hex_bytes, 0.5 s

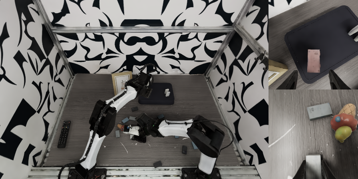R 4 886 323, -56 83 5, 7 -1 100, 23. L 85 787 603, 30 79 53, 87 0 -49, 55. Camera 900, 1 79 62, 100 -1 0

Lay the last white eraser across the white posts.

8927F676D7DB812847DC96806525948C184570B62D
